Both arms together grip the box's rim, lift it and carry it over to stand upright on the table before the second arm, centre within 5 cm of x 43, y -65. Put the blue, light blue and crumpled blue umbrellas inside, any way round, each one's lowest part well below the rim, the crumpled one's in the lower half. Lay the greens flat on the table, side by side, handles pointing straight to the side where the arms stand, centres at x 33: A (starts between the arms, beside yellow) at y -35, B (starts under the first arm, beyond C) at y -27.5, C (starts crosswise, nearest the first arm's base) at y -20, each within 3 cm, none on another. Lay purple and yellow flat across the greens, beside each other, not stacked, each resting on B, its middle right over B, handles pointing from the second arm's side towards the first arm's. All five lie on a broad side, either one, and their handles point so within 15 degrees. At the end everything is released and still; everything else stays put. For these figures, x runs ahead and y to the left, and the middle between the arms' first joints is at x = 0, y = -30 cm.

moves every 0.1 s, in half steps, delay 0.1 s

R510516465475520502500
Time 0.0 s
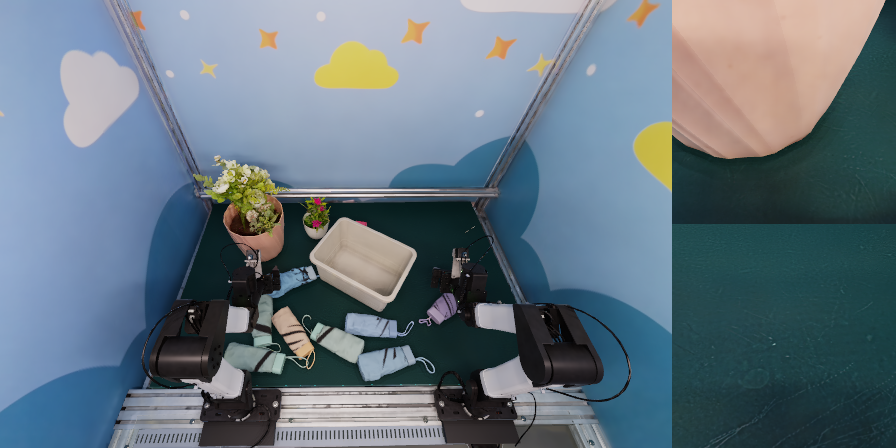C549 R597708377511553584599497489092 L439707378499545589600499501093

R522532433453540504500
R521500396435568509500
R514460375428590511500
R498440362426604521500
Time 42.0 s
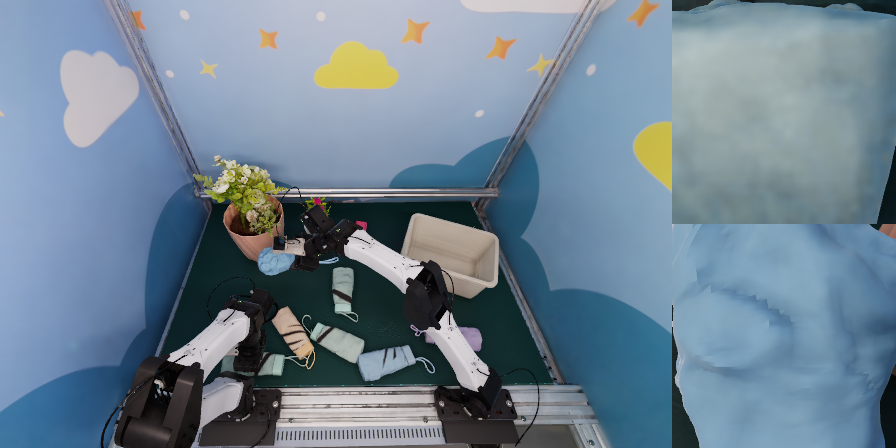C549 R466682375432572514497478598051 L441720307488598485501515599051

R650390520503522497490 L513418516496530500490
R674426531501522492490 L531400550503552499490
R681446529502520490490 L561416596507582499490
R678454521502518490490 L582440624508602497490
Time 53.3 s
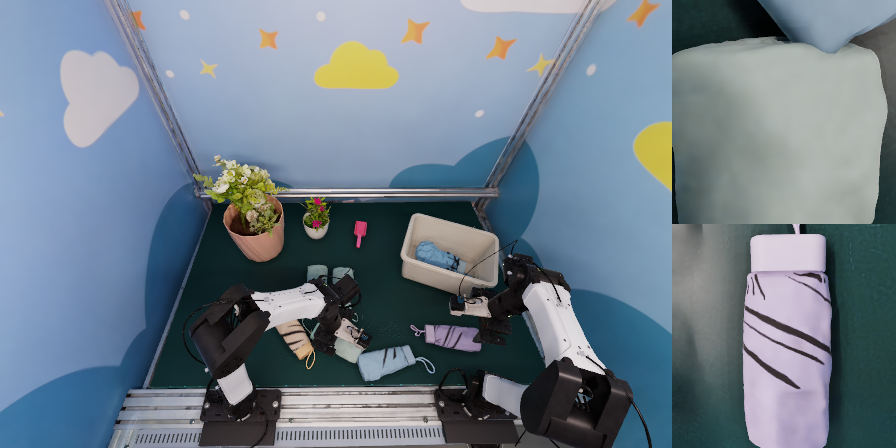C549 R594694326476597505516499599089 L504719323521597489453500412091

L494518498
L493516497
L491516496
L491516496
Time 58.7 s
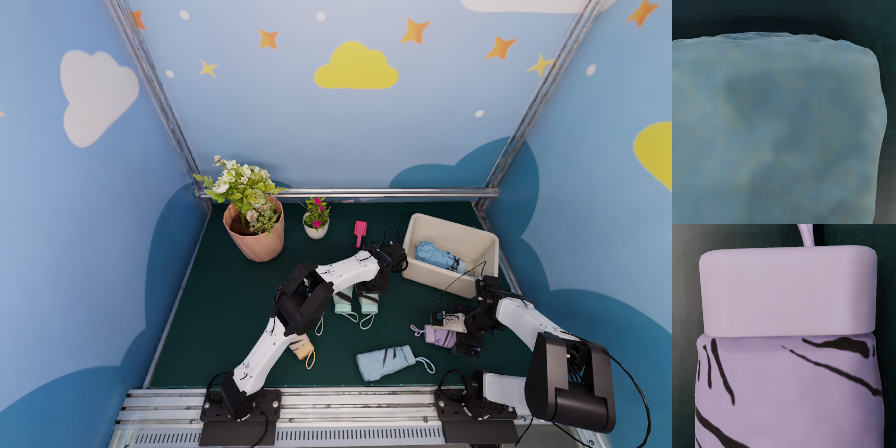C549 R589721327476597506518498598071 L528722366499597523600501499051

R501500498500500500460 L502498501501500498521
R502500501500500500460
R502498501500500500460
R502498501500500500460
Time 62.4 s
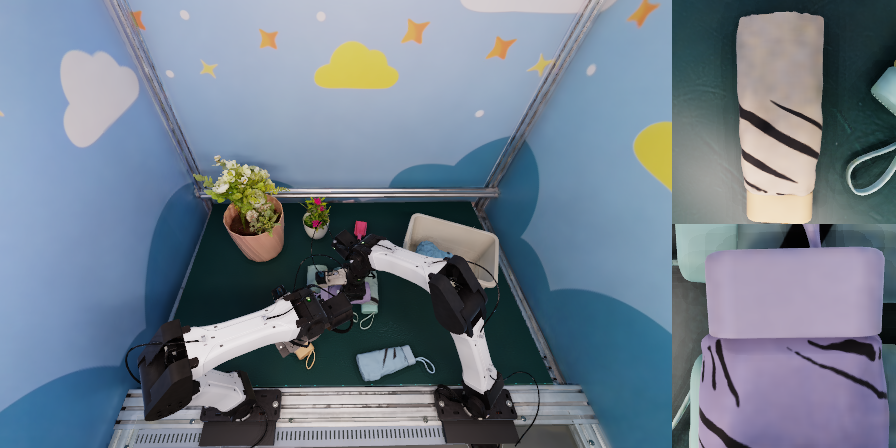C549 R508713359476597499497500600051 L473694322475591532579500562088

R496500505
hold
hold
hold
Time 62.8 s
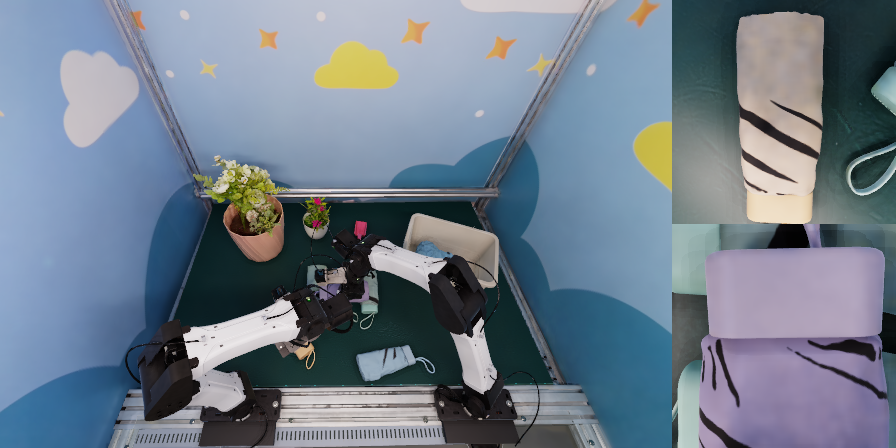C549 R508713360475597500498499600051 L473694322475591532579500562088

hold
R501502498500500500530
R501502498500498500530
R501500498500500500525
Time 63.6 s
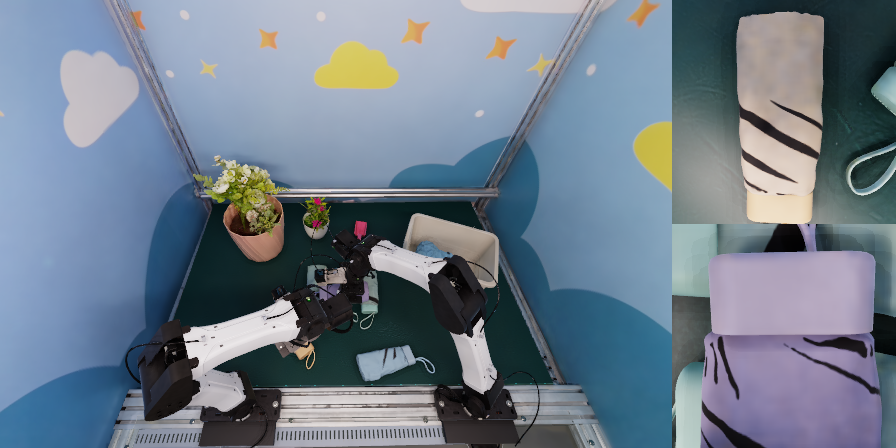C549 R508713360475597500498499600079 L473694322475591532579500562088

L515532522504506491500
L510562533506506492500
L508580543507506490500
R509472493497498497500 L499592548506506492500
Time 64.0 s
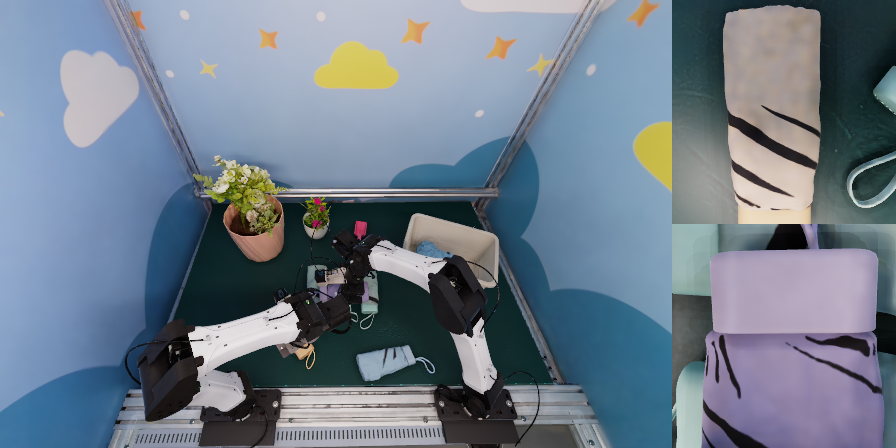C549 R508713360475597500498499600079 L473703324476592532580499560088

R518448484492498492500 L497592549505506493500
R524406475495496496500 L496578544504504495500
R524372473502494501500 L497566538504504495500
R542376442507488505500 L497546527503502497500
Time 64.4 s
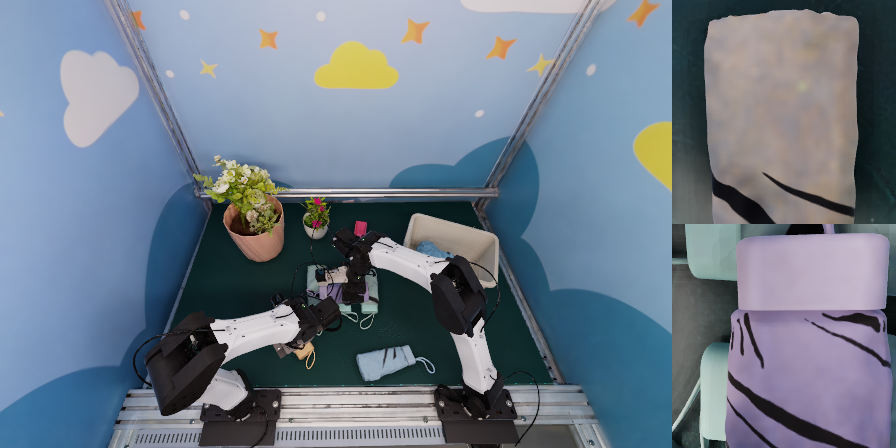C549 R510707357478598497498503600079 L468717328475592531579501561088

R557388418509482508500 L494532519503502499500
R578426383507478505514 L499516513
R586462365502476501514 L502506512
R587484361498474499507 L502502510
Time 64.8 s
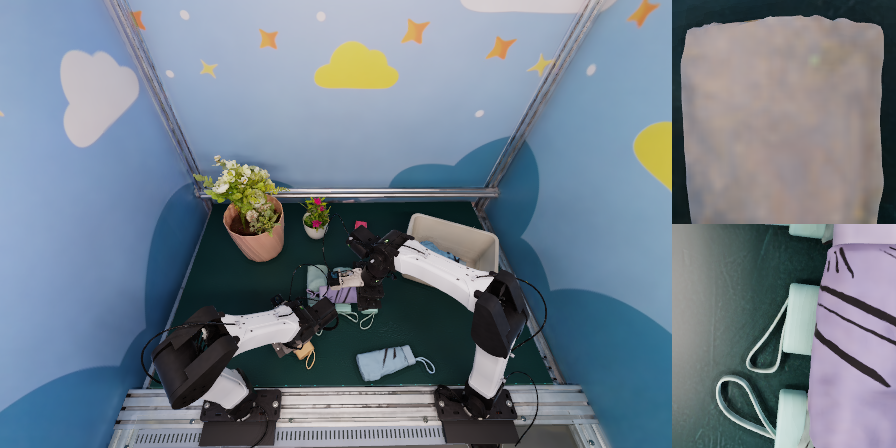C549 R522693341476597499491499600092 L467721329476592531580500560088

R586488365499476502500 L501502509
R578492374500478504500 L499502506
R573500381502478505500 L499502506
R552502409500482504500 L498500504
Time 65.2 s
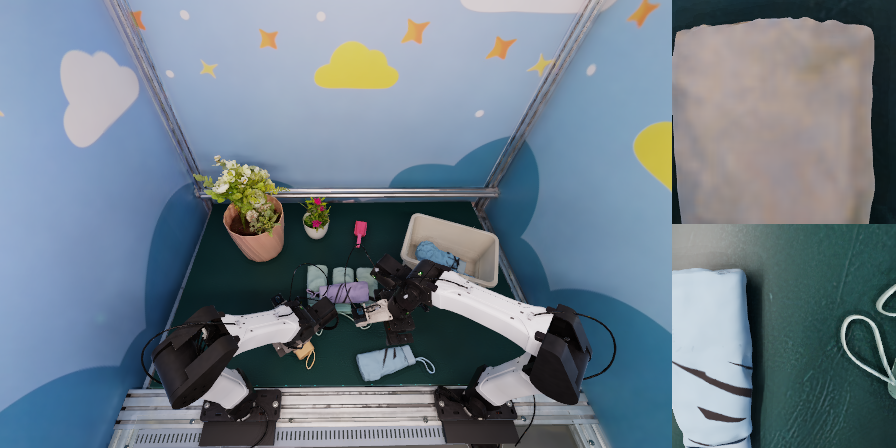C549 R536694320477597497480499598092 L468721330476592532580500560088

R537504433499486502500
R517498466499492502500
R508498482499494502500
R504494491
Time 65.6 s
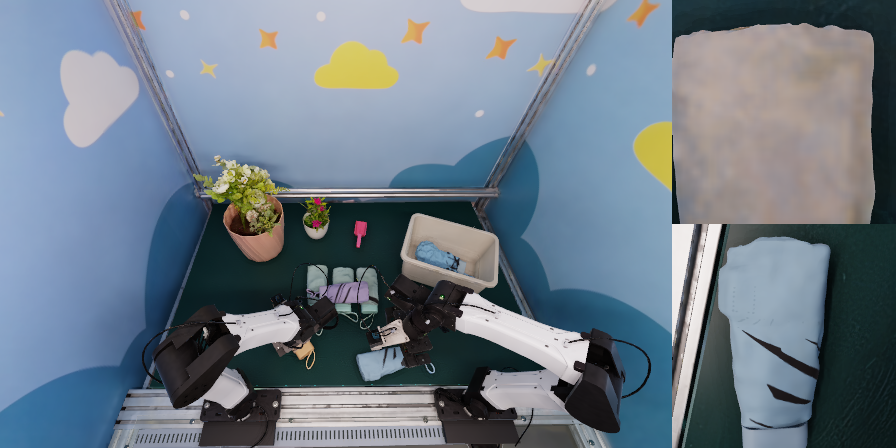C549 R540695312477597496476498597092 L467721330476592532580500560088

R501494492
R501494494
R501494494
R501494494
R501496494
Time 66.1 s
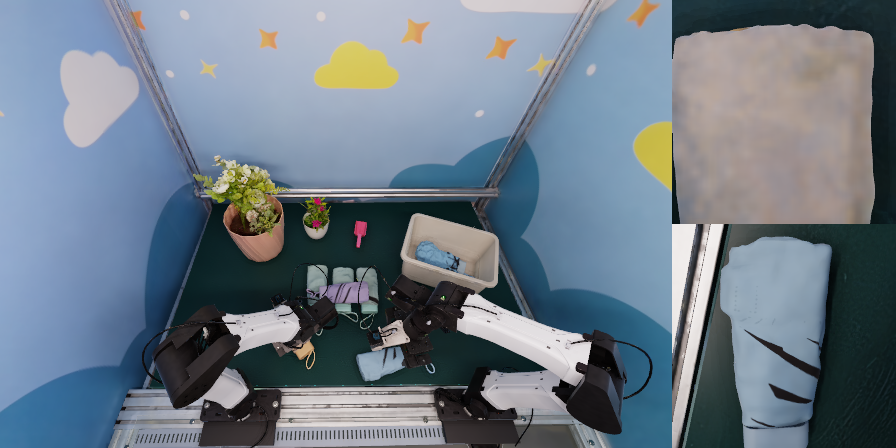C549 R540694312476597496475498597092 L467721330476592532580500560088

R501498494
hold
hold
hold
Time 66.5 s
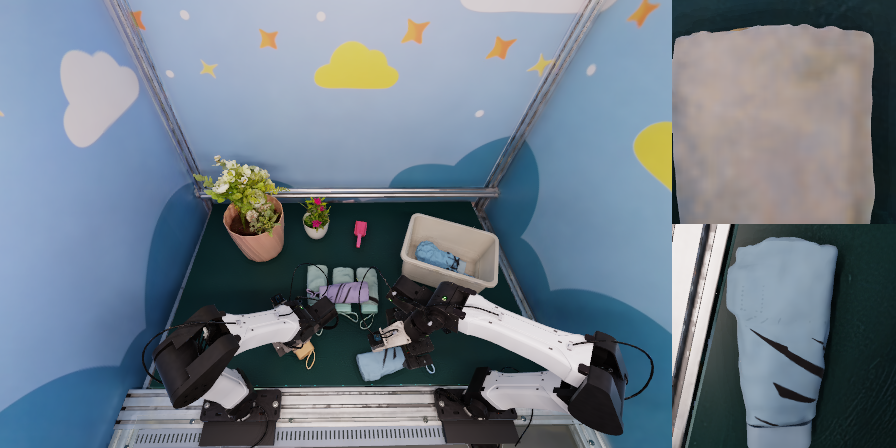C549 R541694311476597495474498597092 L467721330476592532580500560088

hold
hold
L502500501500500500460
L502500501500500500460
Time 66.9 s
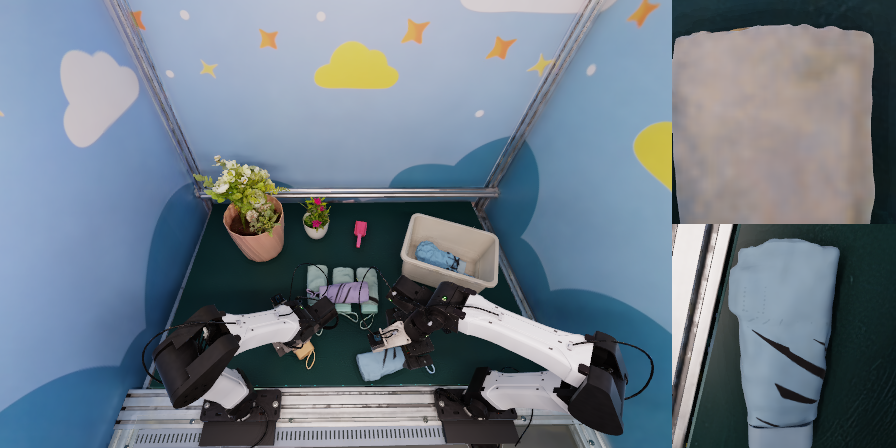C549 R540694311476597495474499597092 L467721330476592532580500560070

L502500501500500500460
L500500500500500500460
L500500500500498500460
L500500500500500500460
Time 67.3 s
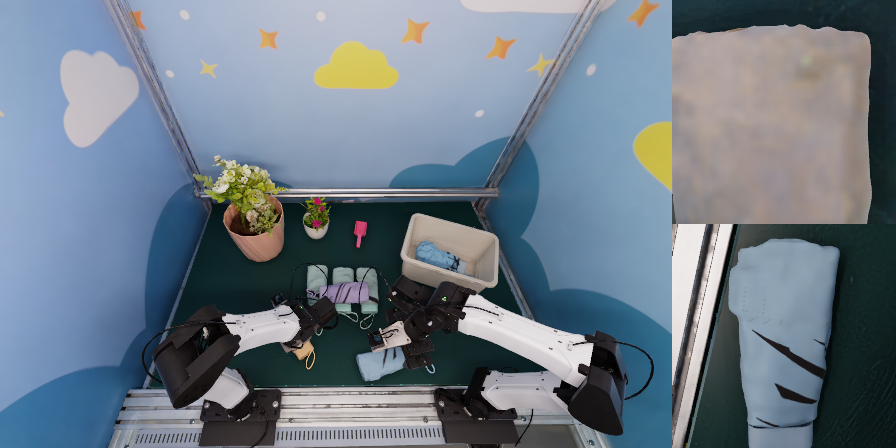C549 R540694311476597495474499597092 L467721330476592532580500560050

L500500500500500500460
R491514507503500503500 L492476492493506506490
R482528512506502507500 L486452487489514511490
R475560513507502509500 L498412495487546510490
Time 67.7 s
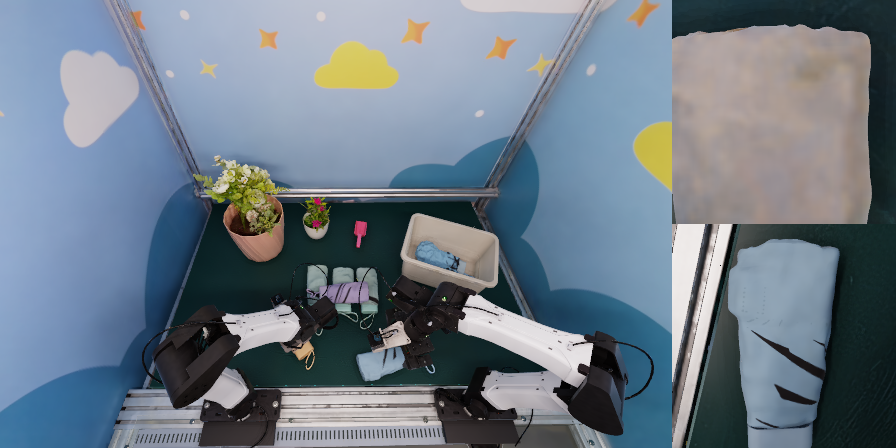C549 R540696311475597495474498597092 L467720329474592531581503559050

R469580513507504509500 L514382504490574504490
R465594511505504509500 L541372526494610498490
R460596511504504506500 L561378541497634497490
R463584510504506506500 L581408561499646497490
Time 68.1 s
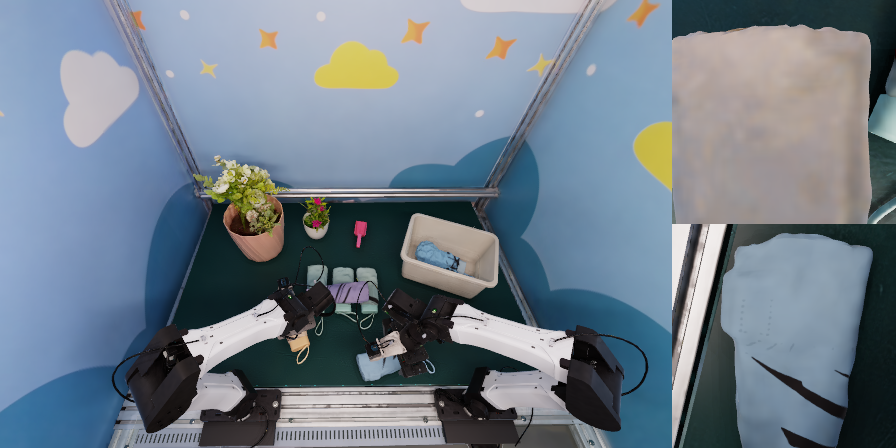C549 R539710309476597494472499596092 L471701334489592538597502522050

R468570508503506503500 L599428575503652497490
R479550508503506503500 L610454584504654495490
R489538506503504499500 L619470592506656492490
R492522508 L621476593505656487490
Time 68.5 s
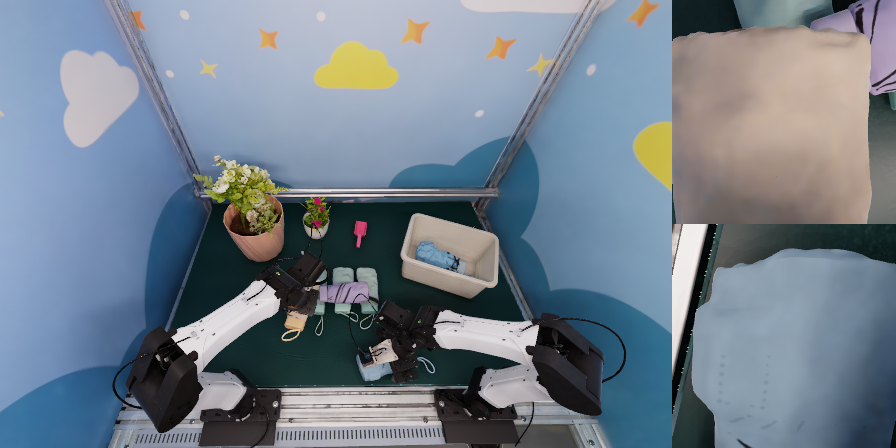C549 R537719309475597494472499596092 L480695346510595530591504458050

R495514507 L619474592505656483490
R496510509 L619470594505652478490
R499510508501506498500 L616472591505648478490
R501510507501506498500 L612492589508626477490
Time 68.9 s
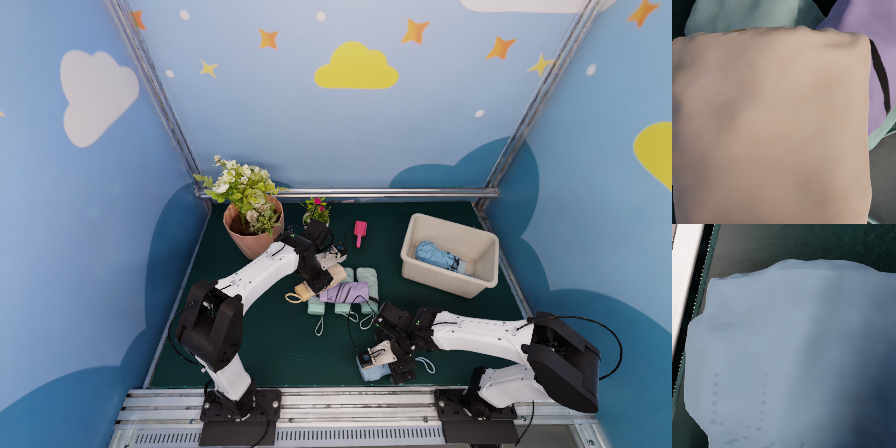C549 R536720309475597494472499596092 L494695364527595513544499410050

R501510507501506498500 L605510586508606477490
R502510505 L583540561507570479490
R502506505 L564560545506542481490
R502504505 L541558515503522482490
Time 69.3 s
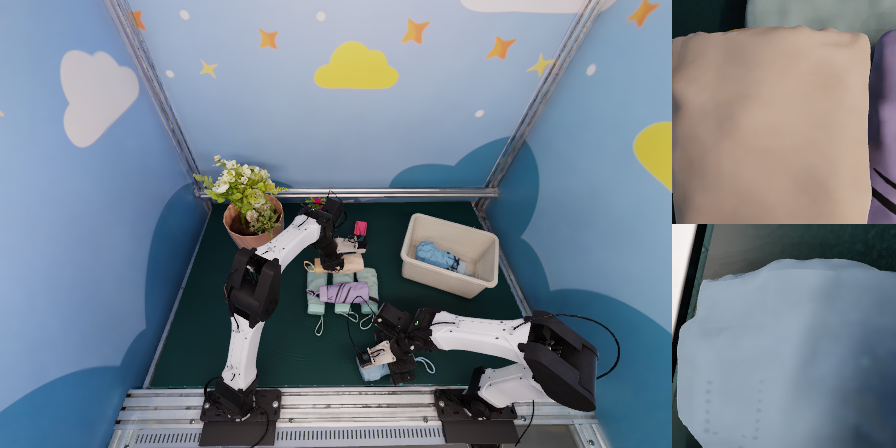C549 R536721309475597494473500596092 L505704378532595502506500400050

R503500503 L533552505501512483490
L529536497499508482490
L528524495497506481490
L529508497499506482490
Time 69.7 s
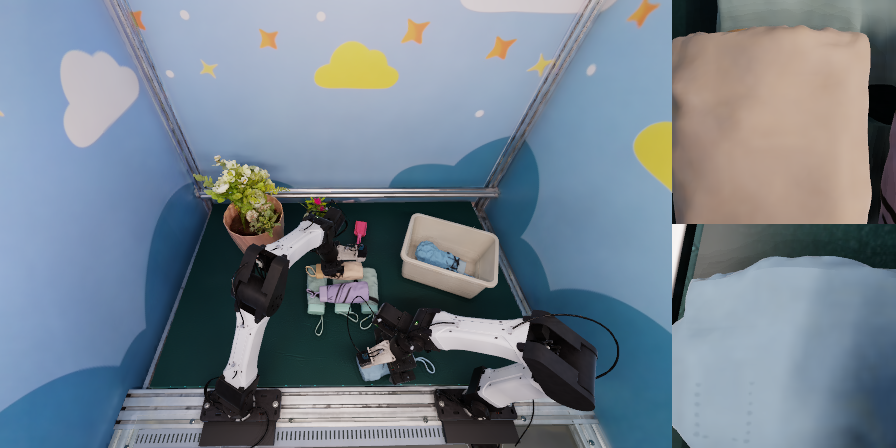C549 R536721309476597495474499597092 L505712378531595500504499400050

L529498497499506482490
L529496499499506482490
L528496497499506482490
L529496497499506482490
L528496497499506482490
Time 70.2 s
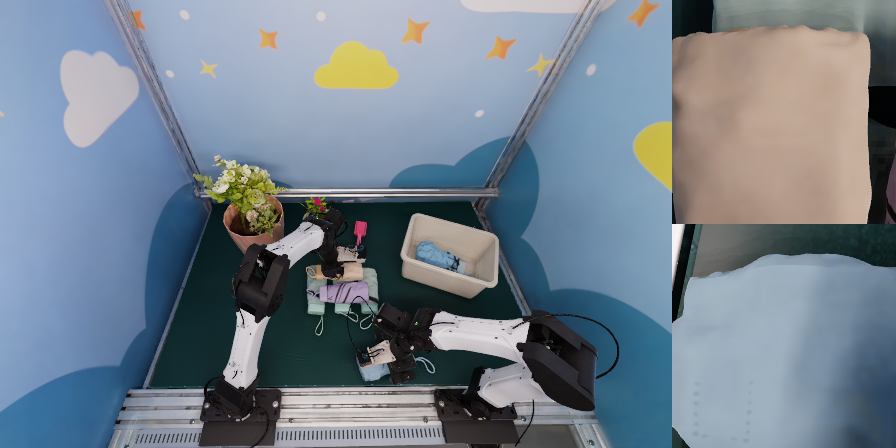C549 R536721309476597495474499597092 L505713378532595500503499400050

L526496496498506484490
L521496496499504487490
L514496497498502490490
L508498497
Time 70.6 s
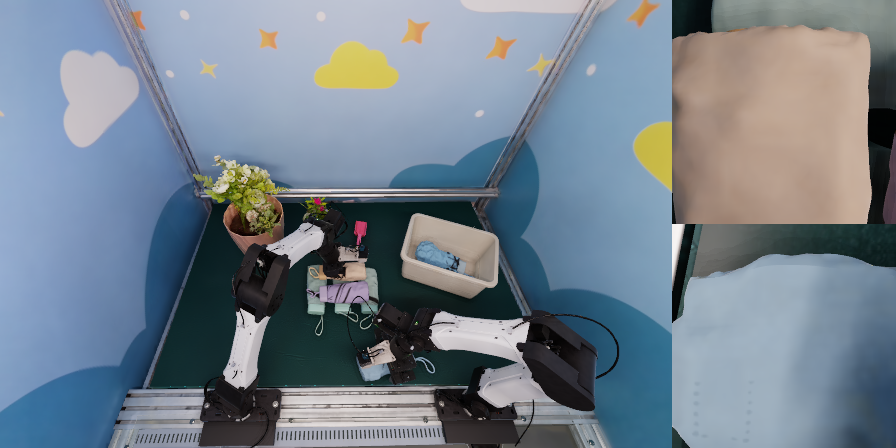C549 R536721309476597495474499597092 L508712378538592499501499400050

L503496497
L500498500
hold
hold
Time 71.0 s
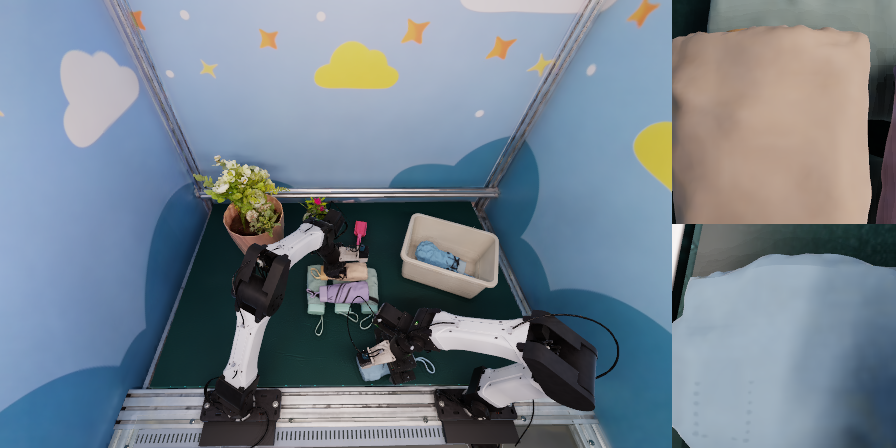C549 R536721309476597495474499597092 L509712377540592499501498400050

R499500502500500500460 L497500501501500503521
R499500502500500500460 L497500501501500503521
R500500500500498500460 L497500501501500503518
R497500501500500500460
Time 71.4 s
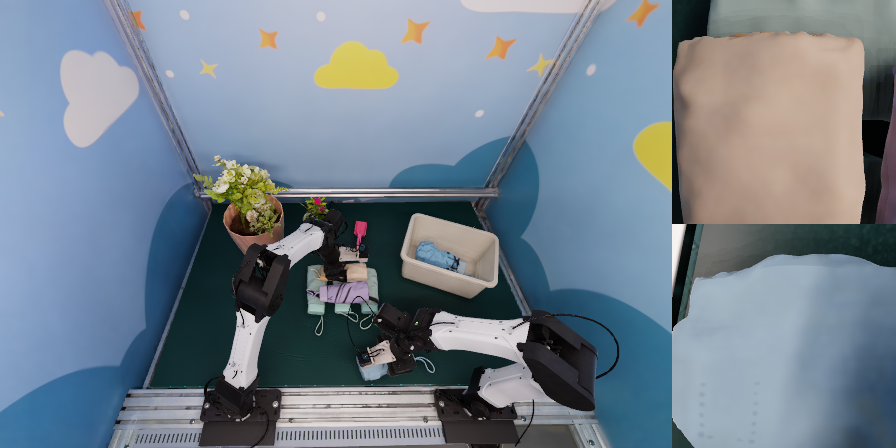C549 R536721309476597495474499597050 L509712377540592499501498400070

R499500502500500500460
R499500502500500500460
R497500501500500500460
R512476492496500494490 L491472490496500505500
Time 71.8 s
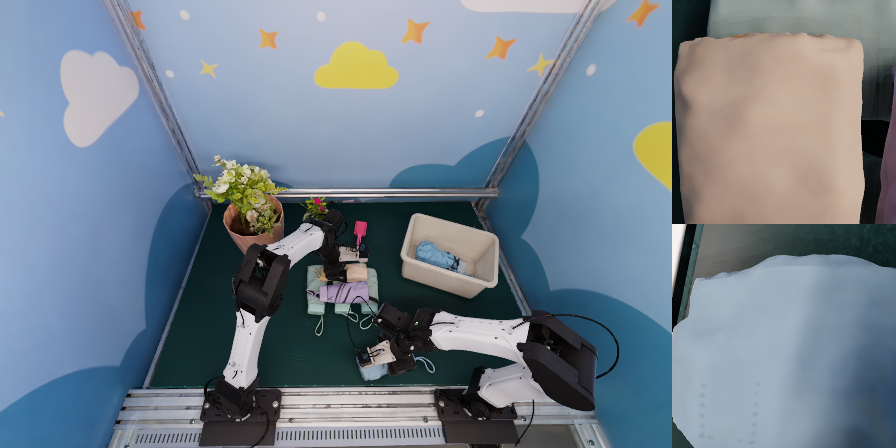C549 R536721309476597495474499597050 L509712377540592499501498400070

R528454481491500485490 L483446480491500507500
R531404483491504485490 L476404475493500506500
R525362487494506489490 L468374469498500504500
R519330502498512495490 L453382447502500501521
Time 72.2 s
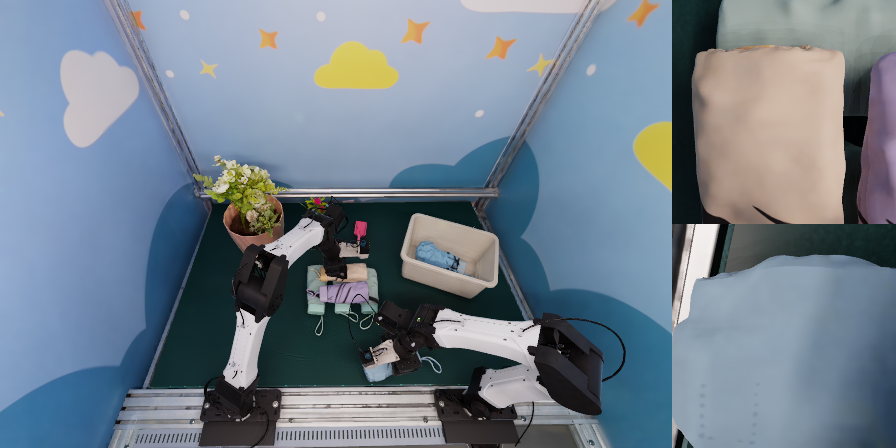C549 R538711308480598492474502597050 L508703376539592496500496400070

R523324508497518497490 L443394430508500497521
R540340528497520497490 L443436424504498500511
R552358546497520497490 L451474427
R568396579499520497490 L473498456
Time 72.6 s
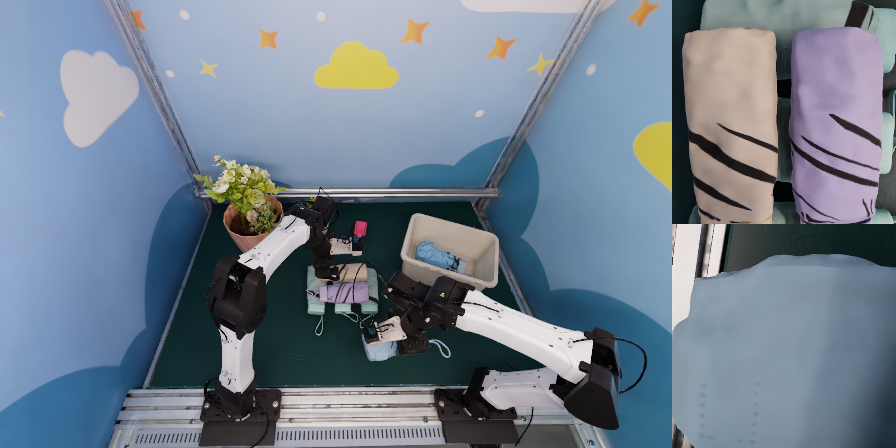C549 R540683315476597498485498599050 L501689367540592500501500400090

R576428602500516500490 L483506478
R584470619498514499490 L491500492
R586488626497514501490 L492496494
R583492627498512504490 L492494494
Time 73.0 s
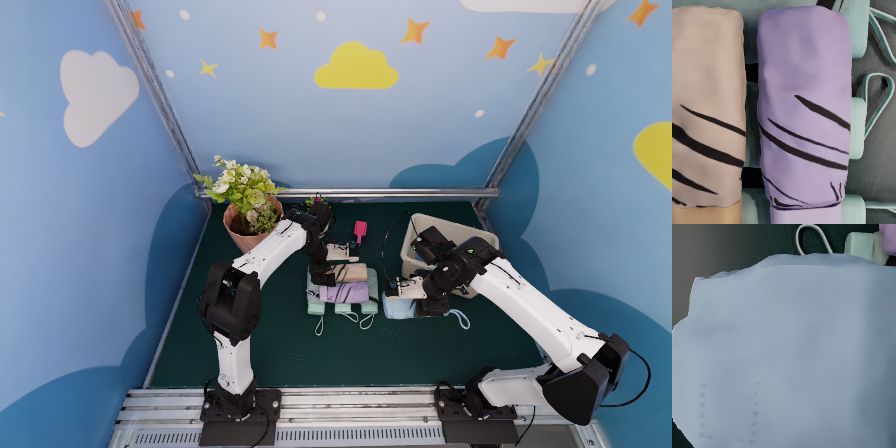C549 R555676336478598504504497600050 L499691364539592498501498400090

R579486631500514504490 L492496494
R577484631501514507490 L493494495
R578484629499516506490 L494492498
R578488629499518506490 L497494501
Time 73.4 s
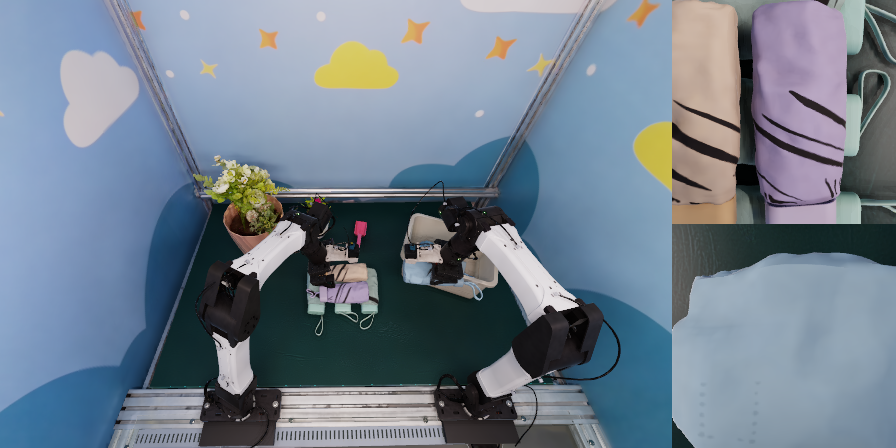C549 R571675359480598507518496598050 L499690363539592498501498400090

R579488631499520506490
R575504636506520507490
R571518639510522507490
R549562610512518507490
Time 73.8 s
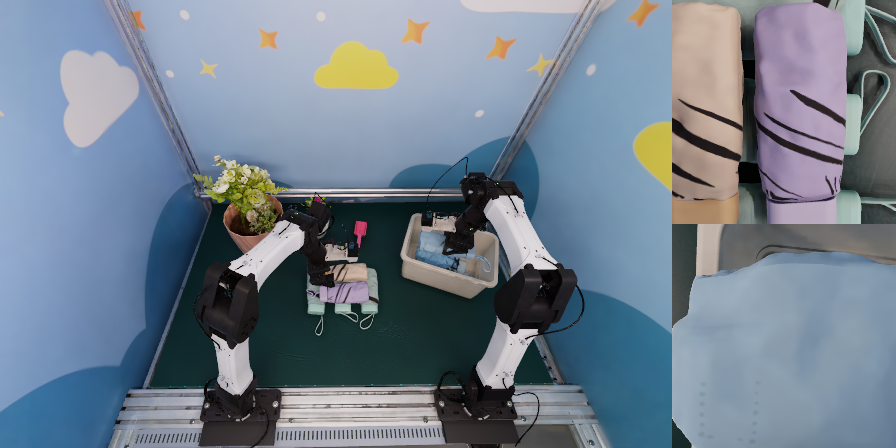C549 R586676383482597513532493594050 L499690363539592499501499400090

R530598593515512506490
R508630551510506507490
R497648532508504508490
R492632518504502506490
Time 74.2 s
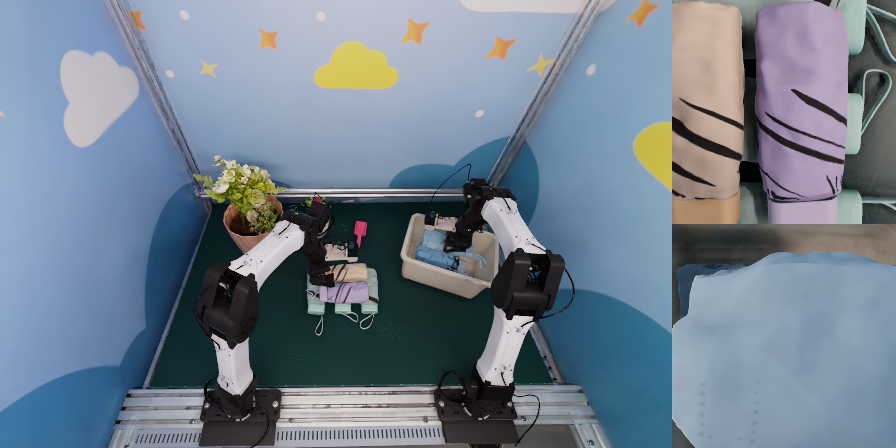C549 R591696389482597513536494593050 L499690363539592499501499400090

R492600514504502506490
R492558518506502507490
R493536512504502506490
R492522509501502507490
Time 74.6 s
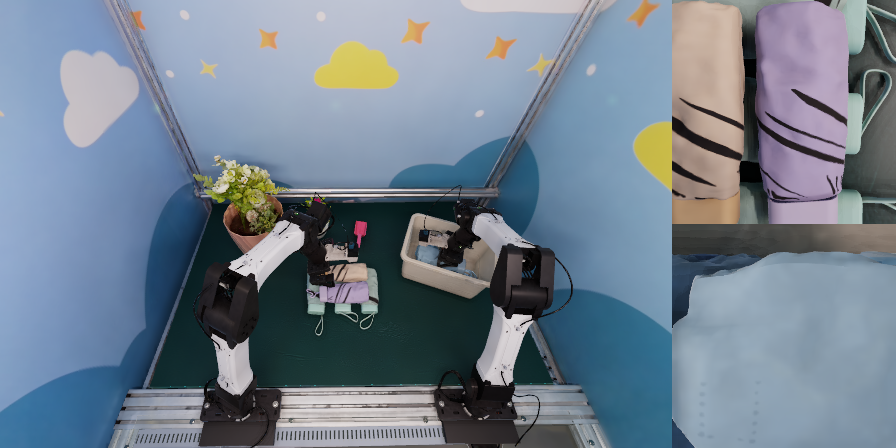C549 R591709388482598513536495593050 L499690363539592499501499400090

R492514508499502506490
R491510505499502506490
R492510503499502506490
R493508501499502506490
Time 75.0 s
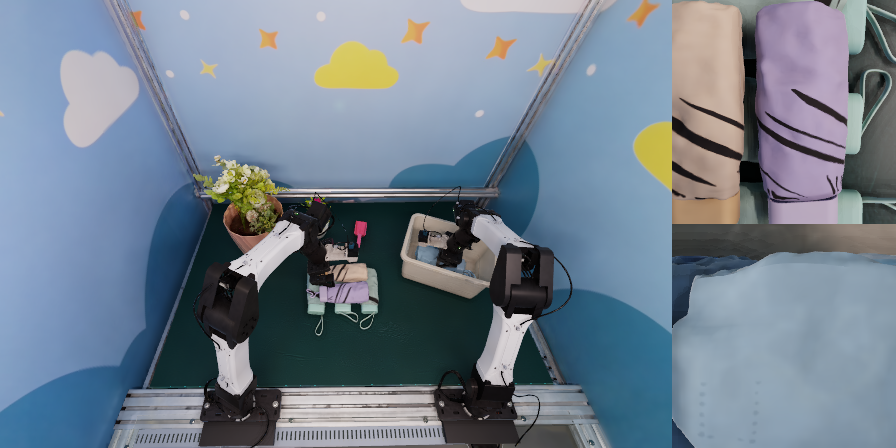C549 R591710389482597514536494593050 L499690363539592499501499400090

R491508501497502507490
R491506501497502507490
R494506499498502506490
hold
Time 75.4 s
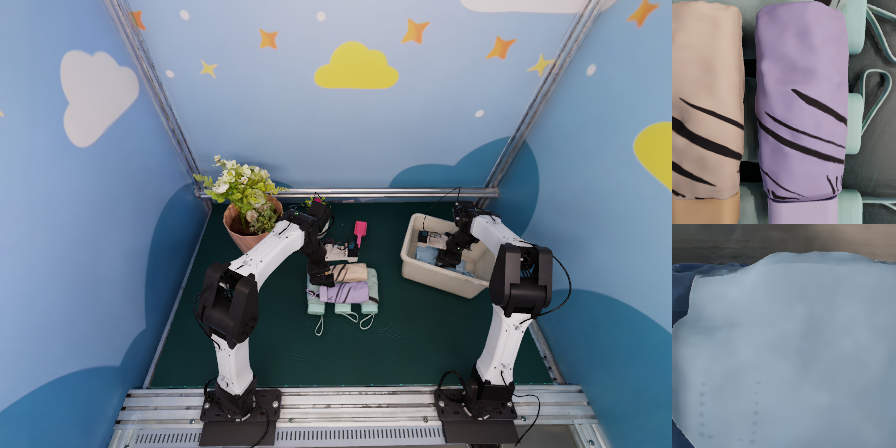C549 R590711389480597512537496593050 L499690363539592499501499400090

R499496502
R501496503
R502496501
R502496501
